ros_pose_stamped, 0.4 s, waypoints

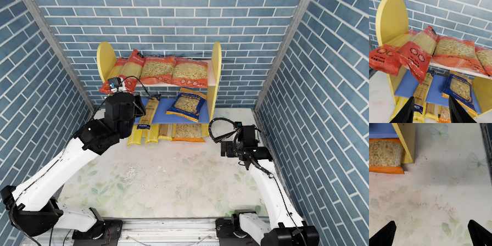R 299 -296 199, 62 0 -79, 0 -100 0, 92. L 361 125 446, 97 7 -22, 12 -97 22, 45. Camera -123 -65 881, 64 -1 -77, -1 -100 0
right_pose: {position: {x: 0.2986, y: -0.2960, z: 0.1990}, orientation: {x: 0.945, y: 0.001, z: 0.326, w: 0.002}}
right_gripper: {position: 0.0917}
left_pose: {position: {x: 0.3614, y: 0.1252, z: 0.4463}, orientation: {x: 0.774, y: 0.117, z: 0.621, w: 0.051}}
left_gripper: {position: 0.0454}

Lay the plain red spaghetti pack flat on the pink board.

right_pose: {position: {x: 0.2988, y: -0.2959, z: 0.1993}, orientation: {x: 0.945, y: 0.001, z: 0.326, w: 0.002}}
right_gripper: {position: 0.0924}
left_pose: {position: {x: 0.3718, y: 0.1421, z: 0.4361}, orientation: {x: 0.635, y: 0.280, z: 0.684, w: 0.223}}
left_gripper: {position: 0.0543}
